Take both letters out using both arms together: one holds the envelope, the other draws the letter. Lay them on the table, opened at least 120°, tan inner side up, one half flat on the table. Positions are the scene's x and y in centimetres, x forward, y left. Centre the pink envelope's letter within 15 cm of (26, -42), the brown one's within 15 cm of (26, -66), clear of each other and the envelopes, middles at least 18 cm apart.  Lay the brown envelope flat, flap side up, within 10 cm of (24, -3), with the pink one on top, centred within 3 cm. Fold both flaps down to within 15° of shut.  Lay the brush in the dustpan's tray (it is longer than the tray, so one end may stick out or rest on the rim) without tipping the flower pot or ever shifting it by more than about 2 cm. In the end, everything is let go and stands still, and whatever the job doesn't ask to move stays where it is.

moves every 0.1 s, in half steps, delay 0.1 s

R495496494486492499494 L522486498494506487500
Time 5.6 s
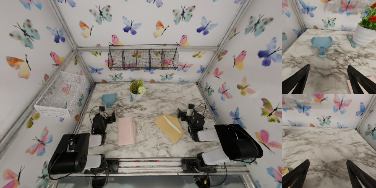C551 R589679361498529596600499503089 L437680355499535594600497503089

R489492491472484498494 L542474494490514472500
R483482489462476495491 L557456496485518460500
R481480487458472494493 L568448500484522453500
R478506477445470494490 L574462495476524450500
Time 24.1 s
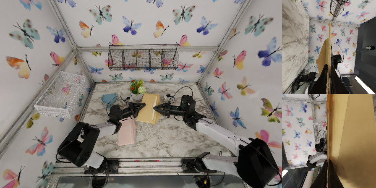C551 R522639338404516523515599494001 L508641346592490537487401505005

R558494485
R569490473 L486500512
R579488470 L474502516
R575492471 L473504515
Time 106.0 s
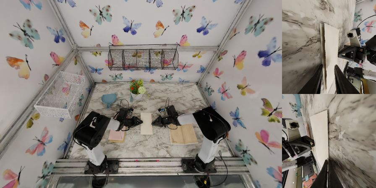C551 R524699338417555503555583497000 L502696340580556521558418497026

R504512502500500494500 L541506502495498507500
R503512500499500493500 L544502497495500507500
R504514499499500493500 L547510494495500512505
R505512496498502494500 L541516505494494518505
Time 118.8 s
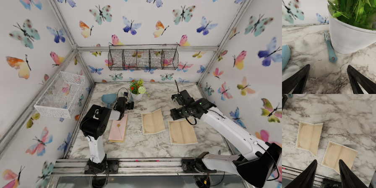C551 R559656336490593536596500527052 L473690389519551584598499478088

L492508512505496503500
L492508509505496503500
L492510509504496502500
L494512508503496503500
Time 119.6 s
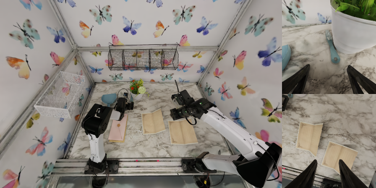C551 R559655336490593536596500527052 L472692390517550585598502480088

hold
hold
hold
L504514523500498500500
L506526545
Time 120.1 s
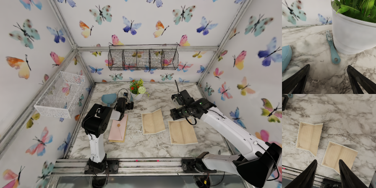C551 R559655336490593536596500527052 L472692390516550585598502480088

L506538547500496500500
L503542534
L501540517
L500538513
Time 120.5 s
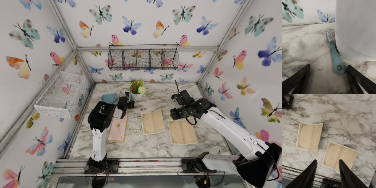C551 R559655336490593536596500527052 L473698397515549586598502481088

L498538501
L496538493493500501500
L494538487490500503500
L494538484487500503500
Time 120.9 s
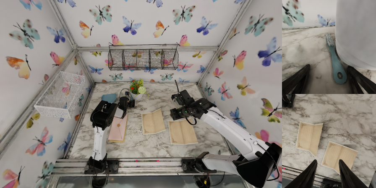C551 R559655336490593536596500527052 L474698400516544588598502482088

L494538484487500503500
L494538484485500504460
L494538484485500504460
L493538482485500504460
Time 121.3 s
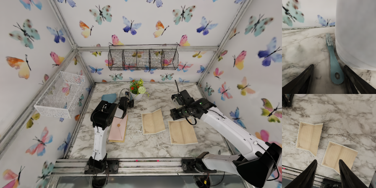C551 R559655336490593536596500527052 L474698400516544589598501481060

L491536484485498504460
L491536484485498504460
L491536484487498506471
L491536484487498506471
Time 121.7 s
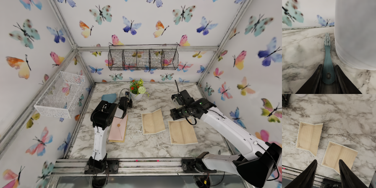C551 R559655336490593536596500527052 L474698400517544588598501481030

L491536484488498505471
L485500482488498505490
L478464480488498505490
L468438477488498505490
L464414476491498502490
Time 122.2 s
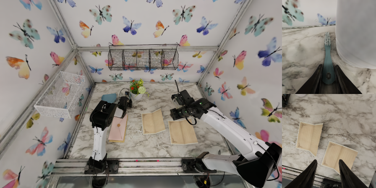C551 R559655336490593536596500527052 L472698399515548587598502482030

L467394483
L475376492507504496490
L493384504516506494490
L507396512522506492490
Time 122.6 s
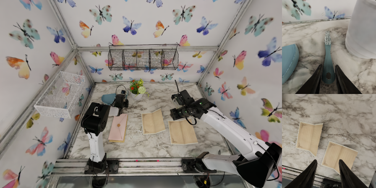C551 R559655336490593536596500527052 L464693394510558581599504485030

L518412516525508492490
L523416518525508492490
L522412520526508491490
L522410523528506490490
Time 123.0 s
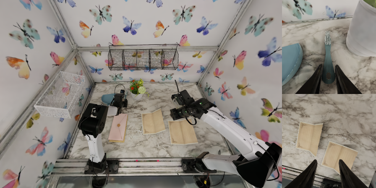C551 R559655336490593536596500527052 L463692393510560579599504484030

L519414523529506491490
L515426521525504492490
L510450518519502495490
L507474512510500497490
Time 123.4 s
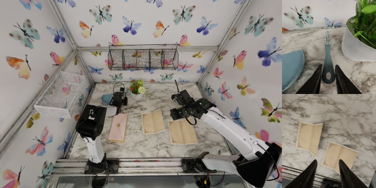C551 R559655336490593536596500527052 L465683395513553584598502483030

L504490507506500498490
L501496504
L503498503
hold
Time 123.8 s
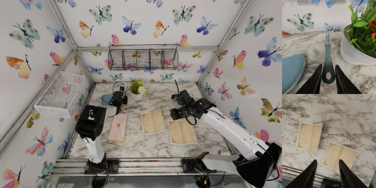C551 R559655336490593536596500527052 L465681396514549586598502482030

hold
L500504500
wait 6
L478490495498484501490
L455478490498468501490
L437466485497456500490
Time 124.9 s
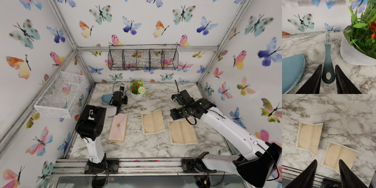C551 R559655336490593536596500527052 L464681396513549586599502484030

L425454479499448498490
L417460476497444500490
L412476472496442501490
L405500470494440502490
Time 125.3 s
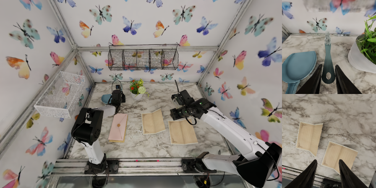C551 R559655336490593536596500527052 L456674395494548587600502506030

L402510470494440502490
L402516470496444501490
L401522469496446501490
L407534471492460499490
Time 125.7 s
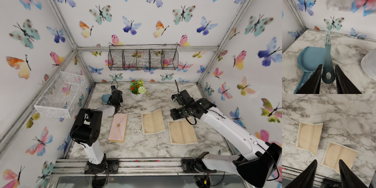C551 R559655336490593536596500527052 L445674392473549583595502530030

L419548469489472499490
L436562470482484497490
L451572470476490497490
L471574478472496492490
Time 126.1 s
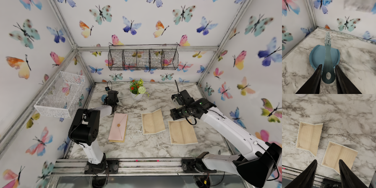C551 R559655336490593536596500527052 L434677390463551578590501543030

L485580479468498490490
L490578482466498487490
L494570487466498487490
L494552490474498491517
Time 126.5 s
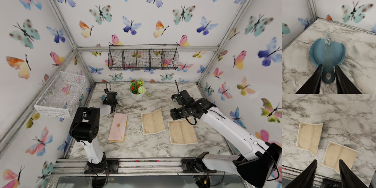C551 R559655336490593536596500527052 L433685389466561572591501542030

L493542485481498495517
L491534484485498497516
L490530485489496499500
L490528485489496499500
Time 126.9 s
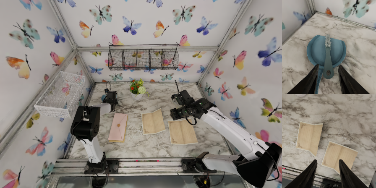C551 R559655336490593536596500527052 L433687389468565569591501542046

L488528486490496501500
L495508475490496501500
L504484468493498501500
L512462461
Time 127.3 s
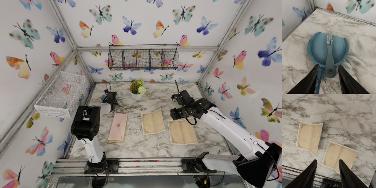C551 R559655336490593536596500527052 L433690387468568565590502543046

L516440457
L521436451506512500500
L526448444507524502500
L527462438505534503508
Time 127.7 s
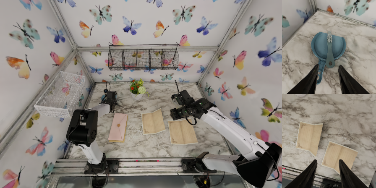C551 R559655336490593536596500527052 L434683382469569566591501541046

L533464446507542505508
L536458459511544504508
L533456467513542503505
L528460474513536503500
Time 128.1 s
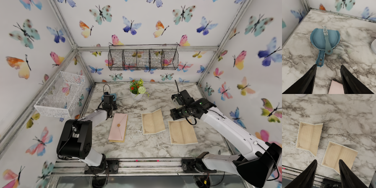C551 R559655336490593536596500527052 L438680372481569570597501526056

L518470485510526502500
L517476486510522502500
L515478487510520502500
L514476483510520502500
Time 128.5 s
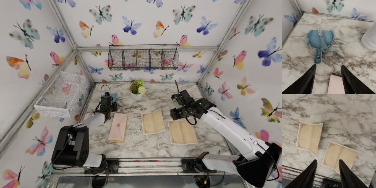C551 R559655336490593536596500527052 L441677369490568573599500513058

L514472486511520504500
L514470486511518504500
L513474484510518502500
L510480487510514502500
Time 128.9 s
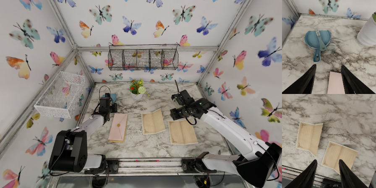C551 R559655336490593536596500527052 L442675367495566575600500507058

L507484489507512502500
L505488493507508502500
L505486496507506502500
L502486496507506502500
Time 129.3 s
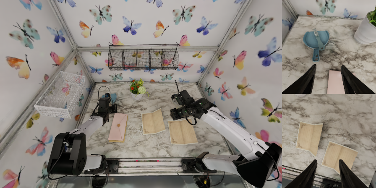C551 R559655336490593536596500527052 L443675366498566575600499504058

L502486496507504502500
L503486497507504502500
L503490500505502503500
L501494502
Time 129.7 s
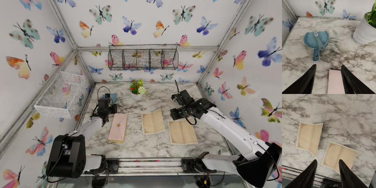C551 R559655336490593536596500527052 L443673366498564577600500502058

hold
hold
hold
hold
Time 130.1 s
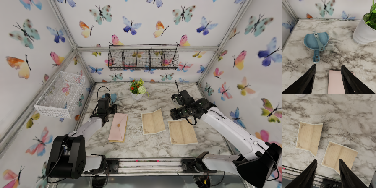C551 R559655336490593536596500527052 L443673366498564577600501502058

hold
hold
hold
hold
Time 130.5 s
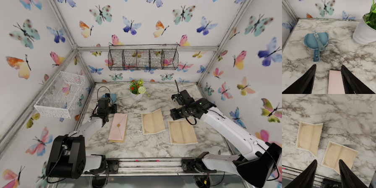C551 R559655336490593536596500527052 L443673366498564577600501502058

hold
hold
hold
hold
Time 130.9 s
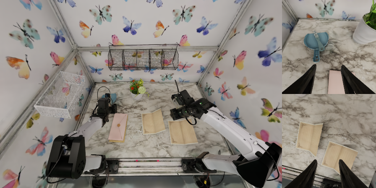C551 R559655336490593536596500527052 L443673366498564577600501502058

hold
hold
hold
hold
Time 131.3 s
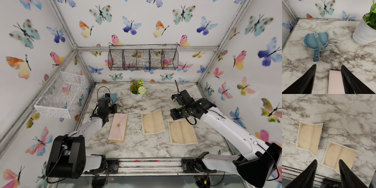C551 R559655336490593536596500527052 L443673366498564577600501502058

done
